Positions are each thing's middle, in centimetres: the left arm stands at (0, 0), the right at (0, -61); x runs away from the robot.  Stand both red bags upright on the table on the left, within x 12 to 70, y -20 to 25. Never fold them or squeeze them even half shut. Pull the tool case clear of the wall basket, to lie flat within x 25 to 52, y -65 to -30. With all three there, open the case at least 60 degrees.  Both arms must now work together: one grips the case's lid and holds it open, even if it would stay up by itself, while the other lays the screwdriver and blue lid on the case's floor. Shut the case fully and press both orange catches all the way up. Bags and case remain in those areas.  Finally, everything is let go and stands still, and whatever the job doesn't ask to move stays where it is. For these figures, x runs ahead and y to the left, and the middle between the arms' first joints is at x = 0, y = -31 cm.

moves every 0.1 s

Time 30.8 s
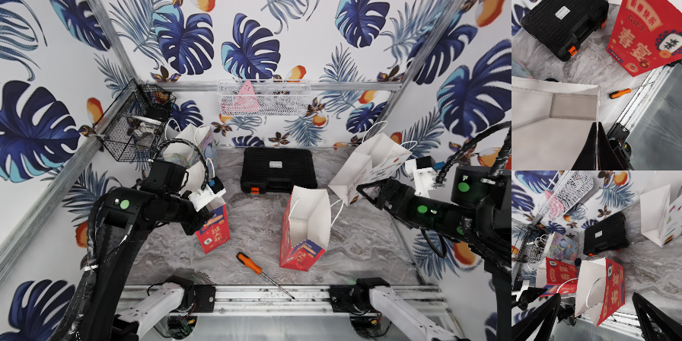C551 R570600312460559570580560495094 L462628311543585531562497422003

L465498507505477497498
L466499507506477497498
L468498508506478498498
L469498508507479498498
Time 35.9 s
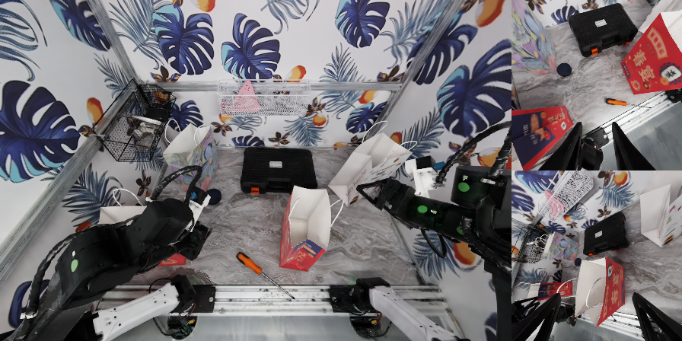C551 R570600312460559570580560495094 L462621299531578555589496454042

L522505497501507503500
L528504496502510502500
L524504496502510502500
L528504496502511502505
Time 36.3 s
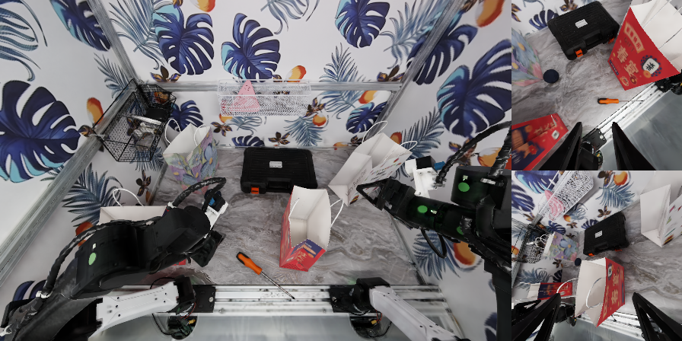C551 R570600312460559570580560495094 L472621296539578549581497441042

L531504495502514501505
L525503495502512501500
L529504494502515501500
L534503491502518502500
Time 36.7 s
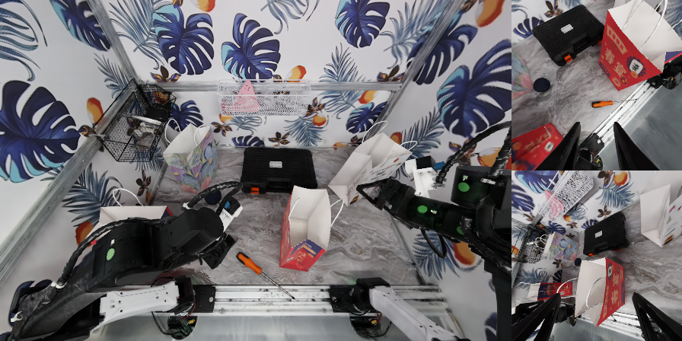C551 R570600312460559570580560495094 L481622294546577544572497430046

L528504492502516502500
L532504492502518502505
L536502491502520501505
L528501492502517501500
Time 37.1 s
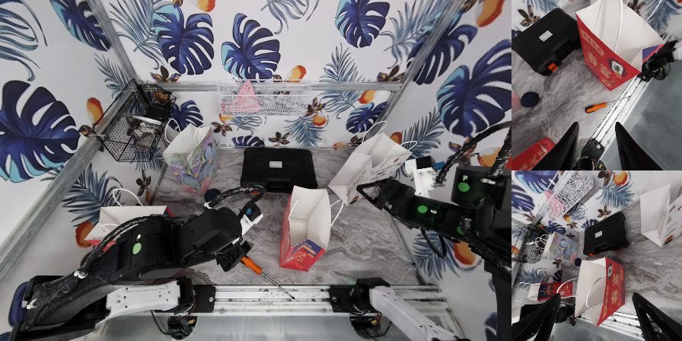C551 R570600312460559570580560495094 L492623292552578535558498419050

L533501491502519501500
L537498491502521500500
L531497492502517500500
L535496492502519500505
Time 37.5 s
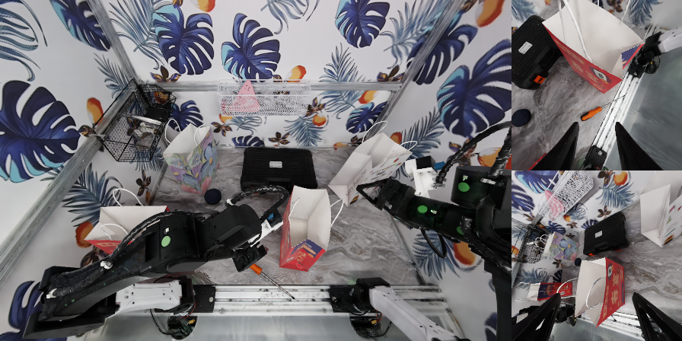C551 R570600312460559570580560495094 L502625290555579526544499410051

L537495491501522500505
L531495492501518499500
L535497493501520500500
L537497492501522501500
